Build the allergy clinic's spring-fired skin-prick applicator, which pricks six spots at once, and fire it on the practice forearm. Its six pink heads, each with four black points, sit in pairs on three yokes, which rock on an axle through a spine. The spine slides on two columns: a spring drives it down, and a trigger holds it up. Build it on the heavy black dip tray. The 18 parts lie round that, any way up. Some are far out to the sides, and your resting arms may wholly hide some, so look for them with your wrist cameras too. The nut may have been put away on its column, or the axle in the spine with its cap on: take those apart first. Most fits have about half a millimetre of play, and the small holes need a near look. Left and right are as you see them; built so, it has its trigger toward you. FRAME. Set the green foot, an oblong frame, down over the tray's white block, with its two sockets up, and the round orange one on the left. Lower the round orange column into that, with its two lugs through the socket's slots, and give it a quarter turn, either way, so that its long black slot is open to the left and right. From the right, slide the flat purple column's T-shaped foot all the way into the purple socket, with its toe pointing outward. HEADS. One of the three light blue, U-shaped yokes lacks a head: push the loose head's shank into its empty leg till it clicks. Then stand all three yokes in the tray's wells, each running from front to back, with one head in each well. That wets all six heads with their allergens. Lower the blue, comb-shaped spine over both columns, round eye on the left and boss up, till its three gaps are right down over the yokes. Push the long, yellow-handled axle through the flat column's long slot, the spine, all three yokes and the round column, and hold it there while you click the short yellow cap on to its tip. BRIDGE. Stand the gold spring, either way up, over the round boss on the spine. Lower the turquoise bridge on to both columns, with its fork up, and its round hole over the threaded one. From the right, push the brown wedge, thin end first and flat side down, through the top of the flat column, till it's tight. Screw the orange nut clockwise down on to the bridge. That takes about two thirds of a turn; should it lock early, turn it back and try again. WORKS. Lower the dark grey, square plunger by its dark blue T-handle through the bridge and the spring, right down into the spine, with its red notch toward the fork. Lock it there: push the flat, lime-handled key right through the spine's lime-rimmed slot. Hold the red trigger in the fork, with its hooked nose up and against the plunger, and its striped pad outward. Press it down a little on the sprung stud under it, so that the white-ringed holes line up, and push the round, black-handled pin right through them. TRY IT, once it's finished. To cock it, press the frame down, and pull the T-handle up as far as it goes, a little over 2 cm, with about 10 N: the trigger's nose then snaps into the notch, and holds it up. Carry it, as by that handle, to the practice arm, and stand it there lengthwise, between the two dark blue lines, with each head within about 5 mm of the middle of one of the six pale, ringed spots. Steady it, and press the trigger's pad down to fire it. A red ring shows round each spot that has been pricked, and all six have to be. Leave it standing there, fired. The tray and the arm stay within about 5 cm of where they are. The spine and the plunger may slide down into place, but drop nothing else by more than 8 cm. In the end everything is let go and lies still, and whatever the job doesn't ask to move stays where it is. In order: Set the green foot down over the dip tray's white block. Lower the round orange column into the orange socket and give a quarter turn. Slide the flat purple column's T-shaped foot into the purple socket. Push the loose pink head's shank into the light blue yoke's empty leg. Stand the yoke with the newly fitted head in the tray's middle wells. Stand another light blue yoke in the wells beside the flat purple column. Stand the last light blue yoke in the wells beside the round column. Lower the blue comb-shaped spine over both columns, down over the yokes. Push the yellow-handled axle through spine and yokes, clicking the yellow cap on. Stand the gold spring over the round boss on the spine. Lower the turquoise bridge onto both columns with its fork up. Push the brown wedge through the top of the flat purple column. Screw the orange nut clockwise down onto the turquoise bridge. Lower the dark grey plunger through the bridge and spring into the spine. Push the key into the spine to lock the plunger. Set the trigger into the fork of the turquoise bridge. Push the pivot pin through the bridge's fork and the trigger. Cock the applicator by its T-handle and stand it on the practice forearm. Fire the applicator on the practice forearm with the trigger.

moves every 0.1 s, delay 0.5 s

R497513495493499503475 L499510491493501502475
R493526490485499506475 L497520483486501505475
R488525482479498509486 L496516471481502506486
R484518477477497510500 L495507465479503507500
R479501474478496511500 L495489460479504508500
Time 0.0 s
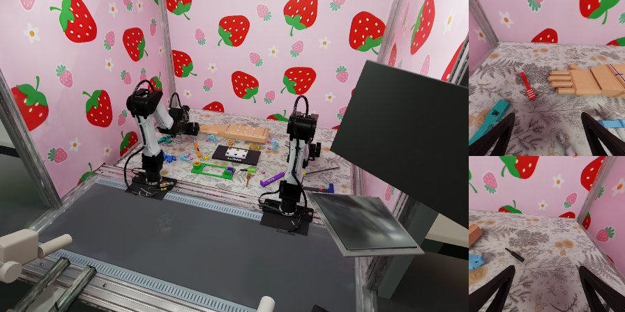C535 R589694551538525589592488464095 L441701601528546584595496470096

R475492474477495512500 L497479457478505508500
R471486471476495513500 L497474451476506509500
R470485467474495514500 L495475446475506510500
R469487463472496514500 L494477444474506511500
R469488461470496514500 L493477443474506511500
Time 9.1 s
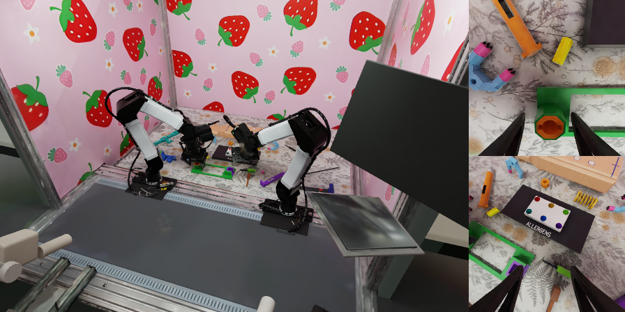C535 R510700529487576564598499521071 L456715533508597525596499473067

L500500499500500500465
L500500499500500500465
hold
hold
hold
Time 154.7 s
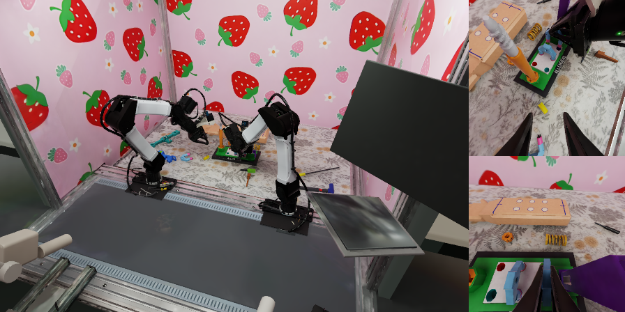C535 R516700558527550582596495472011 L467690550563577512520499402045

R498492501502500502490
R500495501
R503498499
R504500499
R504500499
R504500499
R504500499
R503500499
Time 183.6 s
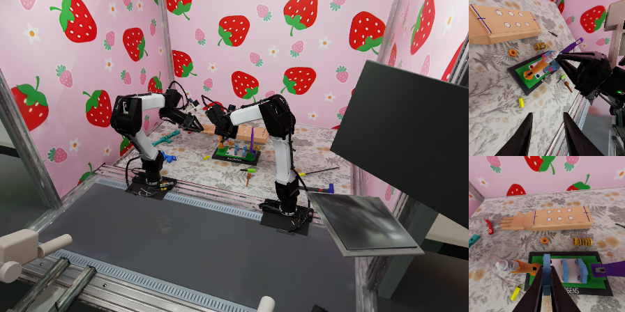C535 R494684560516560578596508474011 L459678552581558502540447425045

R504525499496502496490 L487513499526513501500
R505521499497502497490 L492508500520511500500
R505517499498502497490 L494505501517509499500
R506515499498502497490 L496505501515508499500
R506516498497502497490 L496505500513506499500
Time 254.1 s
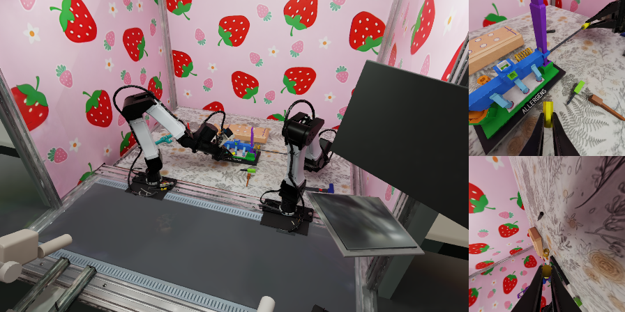C535 R576704538473544586487587452013 L496701535573557537545500411013

R487501500500498502490
R489500500500497502490
R489500500500497502490
R488500501500497502490
R486500501500497502490
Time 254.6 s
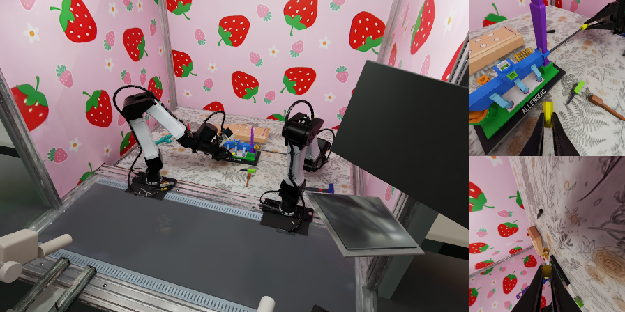C535 R574704539473544586487587452013 L496701535573557537545500411013

R486500501
R486500500
R486500501
R487500500
R487500500
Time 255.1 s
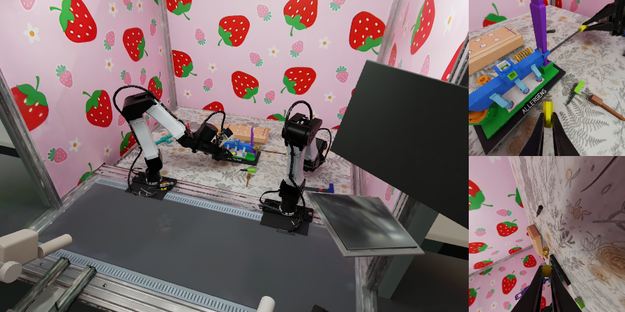C535 R571704540473544586487587452013 L496701535573557537545500411013

R487500500
R486500501
R486500501
R486500501
R487500501
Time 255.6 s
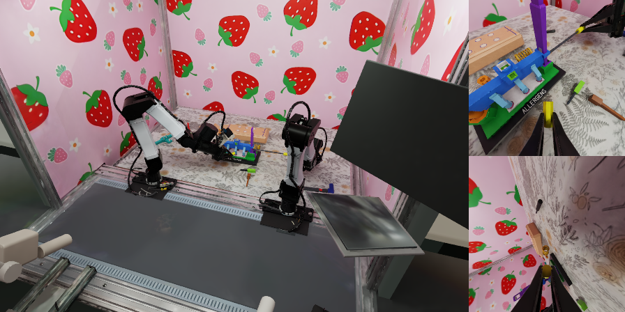C535 R568704540473544586487586451013 L496701535573557537545500411013

R486499501
R487499501
R487499501
R487500501
R487500501
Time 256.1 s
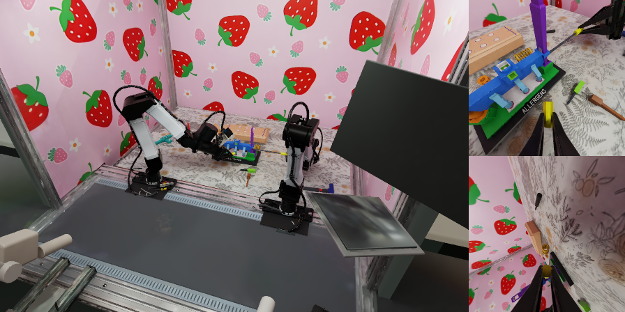C535 R565704541473544586487586451013 L496701535573557537545500411013

R487499501
R487499501
R487499501
R487499501
R487499501
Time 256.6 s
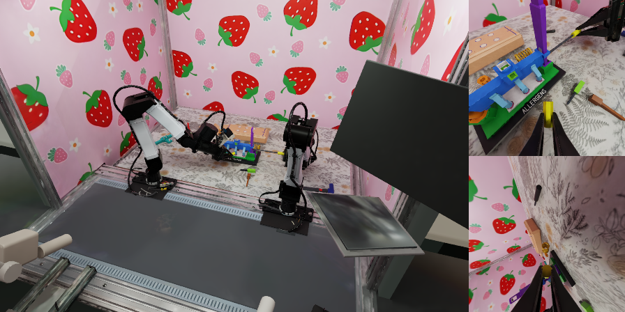C535 R561704542473544585487586451013 L496701535573557537545500411013

R487499501
R487499501
R487499501
R487499501
R487499501
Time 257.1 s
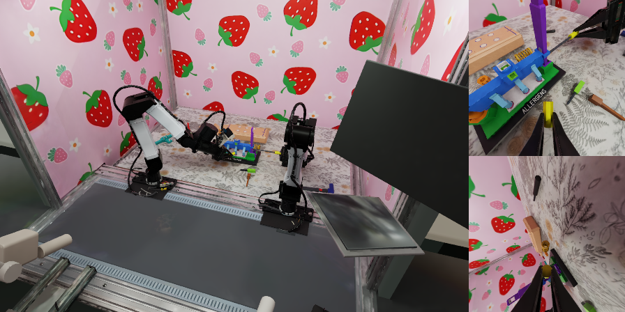C535 R558704543473544585487586451013 L496701535573557537545500411013

R487499502
R487499502
R487499502
R487499502501498502490
R487499502501498502490
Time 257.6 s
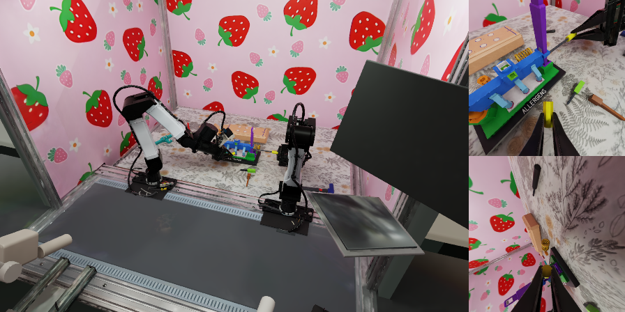C535 R554704544473544585487586451013 L496701535573557537545500411013

R487500502501498502490
R487500503501498502490
R486500503501497502490
R486499503501497502490
R486499503501498502490
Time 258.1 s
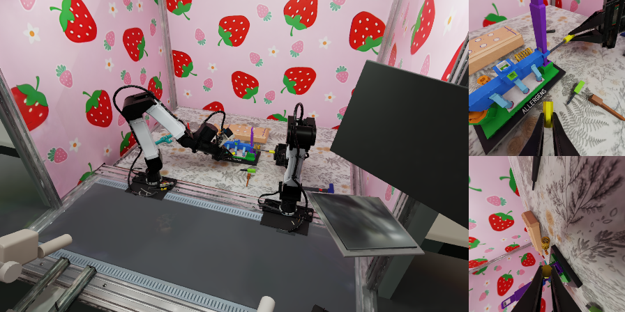C535 R551704545473544586488587451013 L496701535573557537545500411013

R486499503501498502490
R486499503501497502490
R486499504501497502490
R486499504501497502490
R485499504500497502490
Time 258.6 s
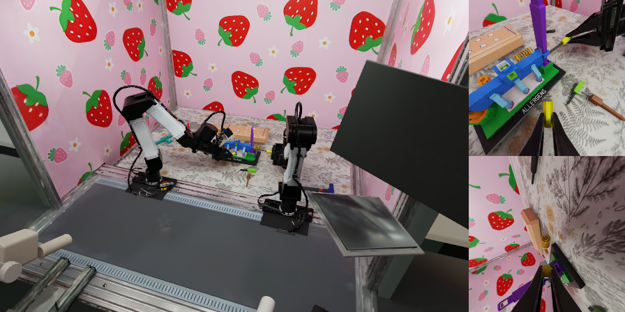C535 R548704546474544586487587452013 L496701535573557537545500411013

R485498504500497502490
R484498505500497502490
R484498505500496502490
R483498506500496502490
R483498506500496502490
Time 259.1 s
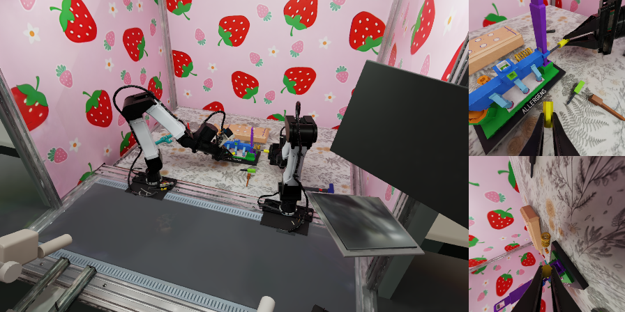C535 R545704547474543586487587452013 L496701535573557537545500411013

R483498506501496502490
R483498505501496502490
R483498506501497502490
R482498506500496502490
R482498506500496502490
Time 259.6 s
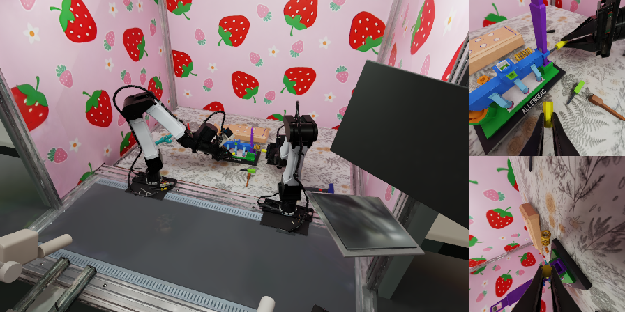C535 R542704548474544586487587452013 L496701535573557537545500411013

R482498506500496502490
R482498506500497502490
R482498505500497502490
R483498505500497503490
R482498506500497503490
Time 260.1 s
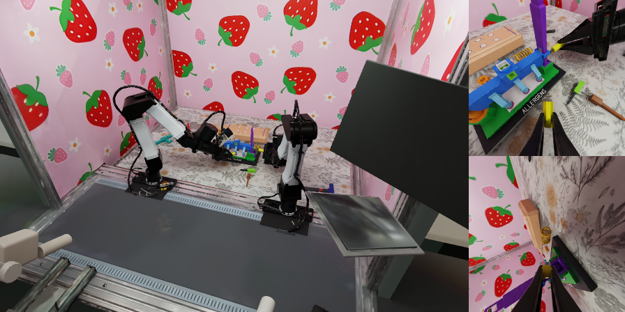C535 R539704548474543587487587453013 L496701535573557537545500411013

R480498506500496503490
R481498506500496503490
R484498505500496503490
R487497504500496503490
R488497503501496502490
